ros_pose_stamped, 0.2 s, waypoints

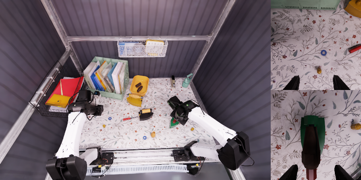R 214 -263 136, 23 -25 -94, -71 -70 1, 53. L 268 302 203, 46 -10 -88, -22 -98 0, 51. Camera -118 57 883, 63 -2 -78, -4 -100 0
right_pose: {position: {x: 0.2140, y: -0.2626, z: 0.1363}, orientation: {x: 0.909, y: -0.379, z: 0.157, w: 0.072}}
right_gripper: {position: 0.0533}
left_pose: {position: {x: 0.2681, y: 0.3020, z: 0.2026}, orientation: {x: 0.965, y: -0.107, z: 0.239, w: 0.024}}
left_gripper: {position: 0.0507}

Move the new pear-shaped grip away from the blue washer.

right_pose: {position: {x: 0.2154, y: -0.2604, z: 0.1402}, orientation: {x: 0.907, y: -0.383, z: 0.161, w: 0.067}}
right_gripper: {position: 0.0544}
left_pose: {position: {x: 0.2681, y: 0.3022, z: 0.2027}, orientation: {x: 0.965, y: -0.108, z: 0.239, w: 0.024}}
left_gripper: {position: 0.0511}
